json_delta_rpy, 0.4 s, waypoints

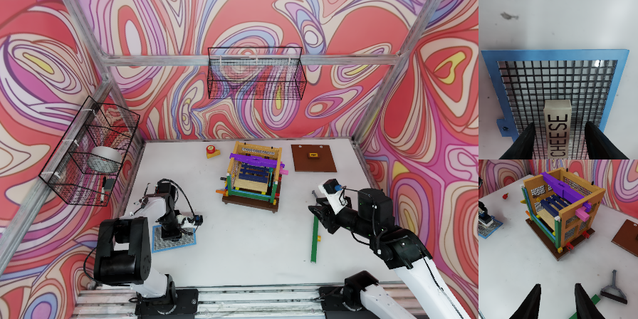R 220 -177 259, 67 54 -51, 63 -78 -1, 34. L 232 313 23, -1 0 -100, -98 -18 1, 48. Camera -119 63 905, 63 -1 -77, -2 -100 -1

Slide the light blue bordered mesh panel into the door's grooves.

{"right": {"position": {"x": -0.1, "y": -0.1, "z": 0.4}}, "left": {"position": {"x": 2.4, "y": -1.7, "z": -4.4}, "rotation": {"roll": -0.1, "pitch": -0.6, "yaw": -0.2}}}
